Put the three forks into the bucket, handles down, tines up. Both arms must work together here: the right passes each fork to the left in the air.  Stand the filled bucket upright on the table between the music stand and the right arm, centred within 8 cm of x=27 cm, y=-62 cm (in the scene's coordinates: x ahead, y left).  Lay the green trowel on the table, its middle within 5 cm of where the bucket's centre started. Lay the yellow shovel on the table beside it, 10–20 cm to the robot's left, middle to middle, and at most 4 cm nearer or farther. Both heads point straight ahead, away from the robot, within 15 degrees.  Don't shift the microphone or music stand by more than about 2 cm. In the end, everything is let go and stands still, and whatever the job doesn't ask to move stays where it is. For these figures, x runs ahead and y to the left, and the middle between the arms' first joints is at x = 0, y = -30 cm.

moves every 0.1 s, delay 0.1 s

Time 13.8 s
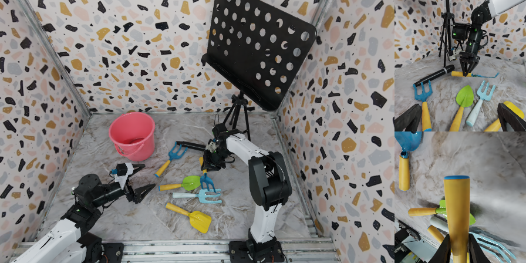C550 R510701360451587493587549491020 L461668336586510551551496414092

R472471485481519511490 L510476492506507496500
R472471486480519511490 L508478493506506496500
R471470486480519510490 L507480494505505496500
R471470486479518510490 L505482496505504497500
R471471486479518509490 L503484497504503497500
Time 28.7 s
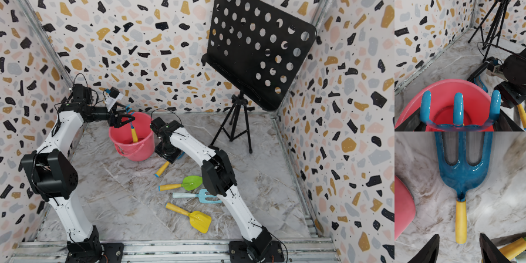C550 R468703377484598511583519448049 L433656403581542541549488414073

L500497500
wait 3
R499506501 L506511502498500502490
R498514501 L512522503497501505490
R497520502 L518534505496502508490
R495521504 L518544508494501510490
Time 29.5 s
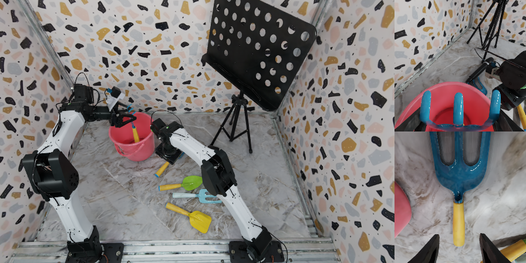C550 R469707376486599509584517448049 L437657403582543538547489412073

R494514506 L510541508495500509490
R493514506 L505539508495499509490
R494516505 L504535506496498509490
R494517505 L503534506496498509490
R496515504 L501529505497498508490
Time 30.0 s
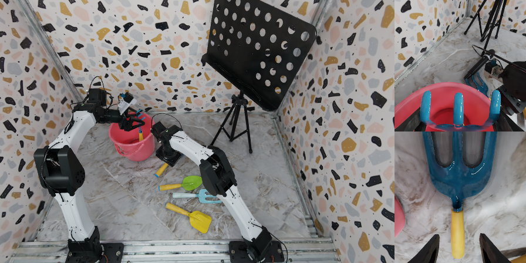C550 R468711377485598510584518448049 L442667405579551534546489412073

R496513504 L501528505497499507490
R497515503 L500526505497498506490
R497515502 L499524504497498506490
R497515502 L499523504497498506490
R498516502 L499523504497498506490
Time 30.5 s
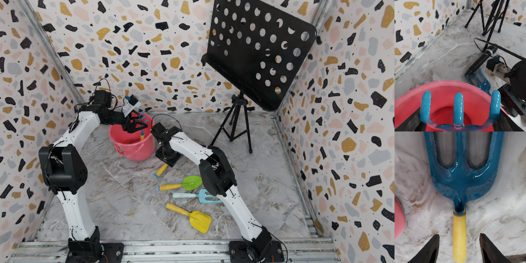C550 R467712377483598512583520448049 L444671405577554533545489412073

R498517501 L499523504497498505490
R498519501 L499523504497498505490
R498521501 L499522504498499505490
R499520501 L498520503498499505490
R499519501 L497518503498498505490
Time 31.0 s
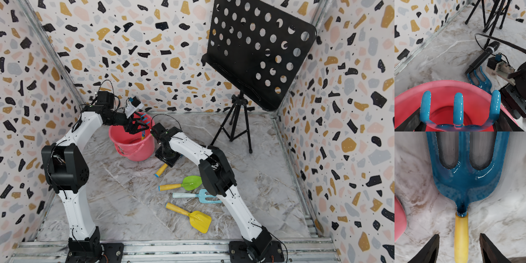C550 R466713378483598512583521449049 L445675406576557532545488412073

R499517500 L496515503498498504490
R499516501 L496514502499498504490
R499515501 L497513502499498503490
R500515501 L497513502499498503490
R500513500 L497511501499499503490
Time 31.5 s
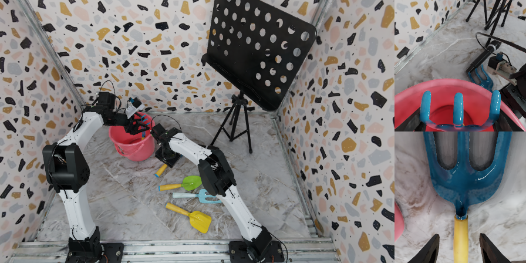C550 R466715378484598512583520448049 L444677406575558532546489412073

R500507500 L498508501
L499505501
L500503500
hold
hold
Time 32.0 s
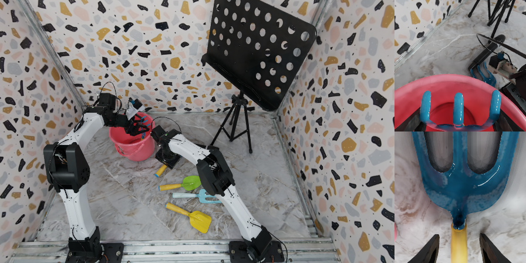C550 R466717378484598511583519448049 L444679406573560532547490412073

hold
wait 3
R499500501500500500460 L500500500499500499514
R499502501500500500460 L500500500499500499514
R499502501500500500469 L500500500499500500512
R499502501500500500481
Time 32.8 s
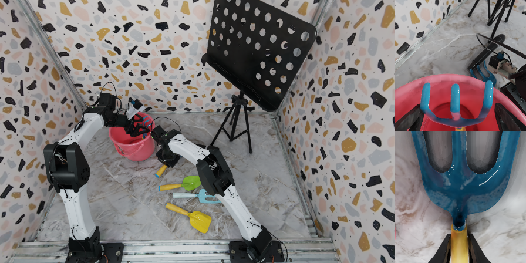C550 R466717378484598511583519448020 L444679406573560532547490412085

R500491500500500500481
R500480500501499500481
R500471498502497501490 L500498500
R500465498504495503490 L500497500
R500464495507490505490 L500497500
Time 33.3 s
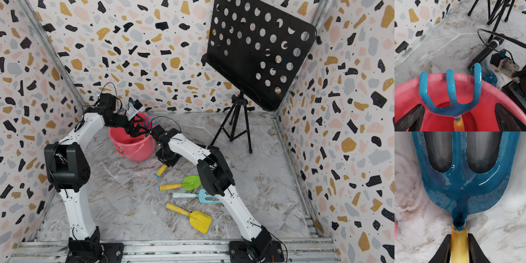C550 R466716377485598510584518449020 L444679406573560532547489412085

R500459493510486508490 L500498500
R498458493514482511490
R493459496518479515490
R490464498519477516490
R488467499520476517490
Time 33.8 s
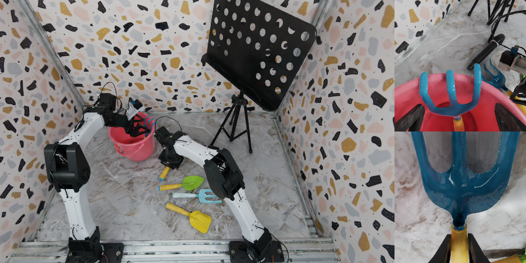C550 R470710370477596513590526466020 L444679406573560532547489412085

R486467501521475518490 L494489498
R486466501522475518490 L488479495
R486463502522475519490 L485473490501500499500
R486462503522475519490 L483473484501501498500
R487462502522475519490 L485475475501501496500
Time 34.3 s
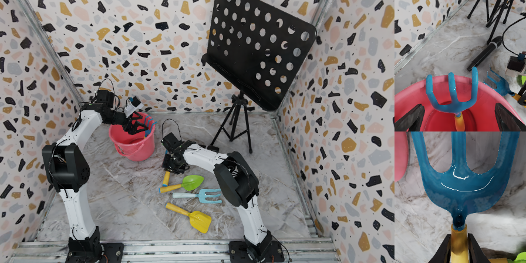C550 R470708364459590518591542497020 L441675406573561531547488413085

R489462502522475519490 L490469469504502495500
R490462502522475519490 L498469460507503492500
R490462501523475519490 L504473456508504491500
R490461500523475519490 L507481455509504489500
R490461498523475519490 L509484458510504489500
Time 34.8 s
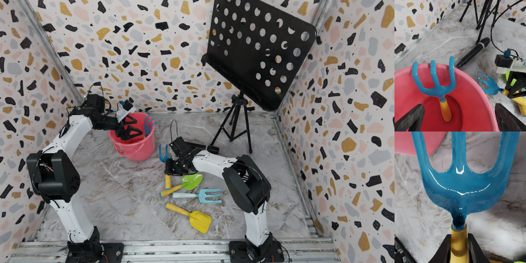C550 R470705359442579517580553528020 L440669391578555530544486411085

R490461498523475519490 L509485459511503488500
R491461497523475520490 L509482461512503487500
R491461496523474520490 L509482461512503487500
R492461495523474520490 L509482461512503487500
R492460494523474520490 L509483460511503487500
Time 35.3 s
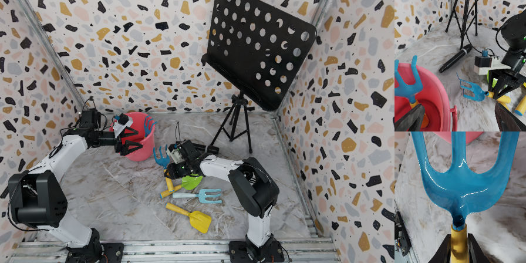C550 R469702355427567510560557556020 L444668374586542531539488409085

R493461492523474520490 L509484459511503487500
R494461491523474520490 L509484459511503487500
R495462491523473520490 L510485459511504488500
R496462490522473520490 L510486459510504488500
R497463489522473520490 L511487458510504488500
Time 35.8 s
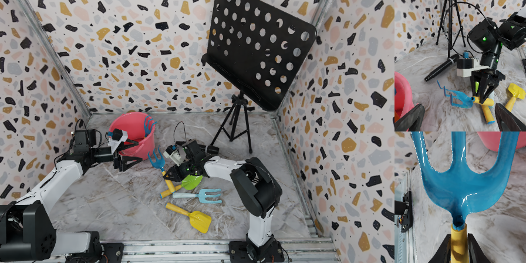C550 R469698351416554498533553578020 L448666358591527532535491407085

R498466487522474519490 L511488458509504488500
R498468486521474519490 L511488460509504488500
R498472490517480516490 L507488474508503491500
R499473490516480515490 L505489478507502493500
R500475491515480515490 L505490480506502494500
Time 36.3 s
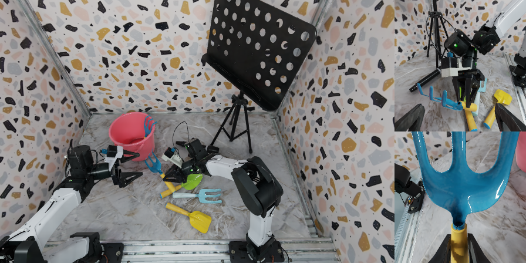C550 R469693346411543484504541591020 L451663345594513530531494405085

R500476494513483513490 L504494481505501495500
R500478493513482513490 L504495482505501495500
R501480491512482513490 L503496484504501495500
R501482493510485512490 L502498487504501496500
R502482492510484512490 L502497489504500497500
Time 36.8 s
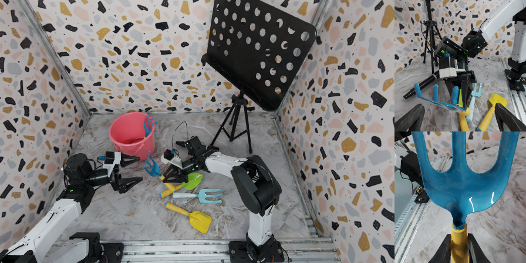C550 R469690343411537473483528594020 L453662339596507528529495404085

R503483492510484512490 L501497490504500498500
R502482494509485511490 L501498491503500498500
R503483493508486512490 L501499492503499498500
R504483491507485512490 L501501492
R504484493505488510490 L501501493
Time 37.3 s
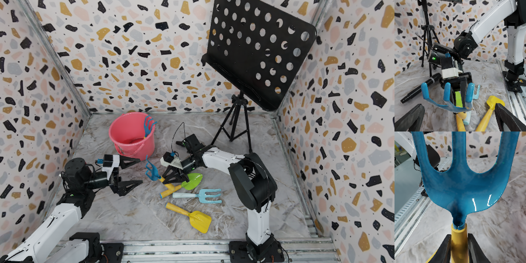C550 R469688340414534462466517592020 L454661336596504527527497404085

R503484494505489510490 L500500496
R504483493505490510490 L499501498
R503484495503492509490 L499502499
R502485496501494508490 L499502499
R502486498499497507490 L499502500
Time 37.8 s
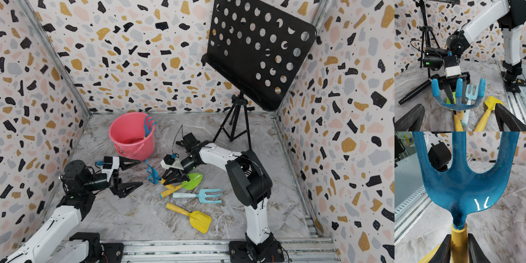C550 R470687339417533455455508589020 L454661335596503527527497404085

R501487499498498506490
R500486500498499506490
R500487501498499506490
R500488501499499505490
R500490502499499504490
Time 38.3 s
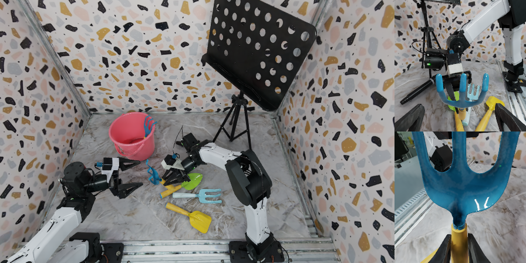C550 R470686338417530454454507588020 L454661335596503528528498404085

R500494501
hold
R501502500
R501503500
R500502500
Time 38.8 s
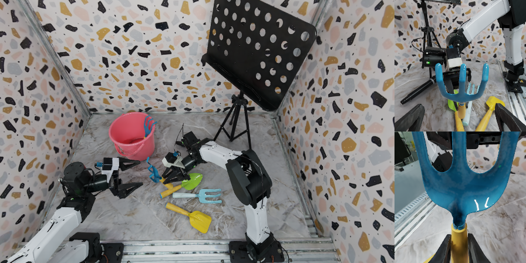C550 R470684338416527453453507588020 L454661335596503528528498404085

hold
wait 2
L509498501500501500506
L516497503500501499506
L519496505
L515494509
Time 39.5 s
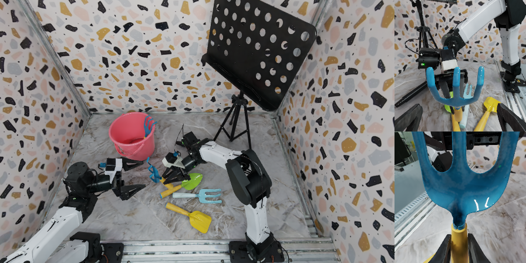C550 R470684338416527453453507588020 L458662334597503525525497403090

L512492510502497499500
L508491509503497499500
L506490509503497499500
L506489509503497499500
L508489509503498499500
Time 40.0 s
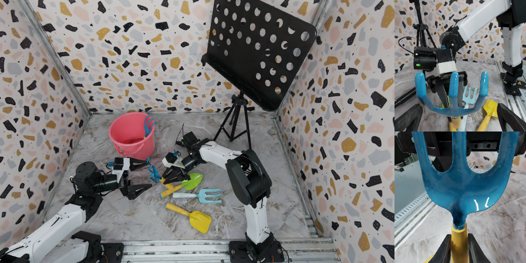C550 R470684338416527453453507588020 L462663335597504526526496403090

L508488509503498499500
L507488509503498499500
L504488508504498499500
L502488507504498499500
L501489506504499499500
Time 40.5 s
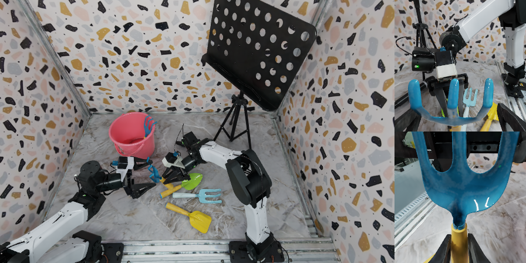C550 R470684338416527453453507588020 L465663336596504527527496404090

L501488505504499499500
L501488505503500499500
L501488504503500499500
L500491504503500499500
L500496501
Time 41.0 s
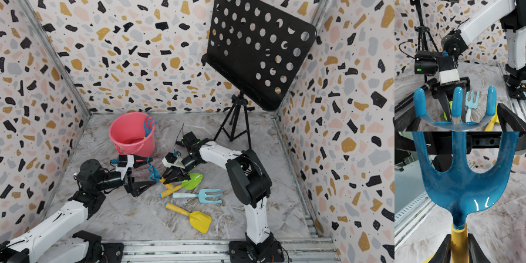C550 R470684338416528453453507588020 L465660337596503527527498404090

hold
hold
hold
L500500500500500500460
L500500500500500500460
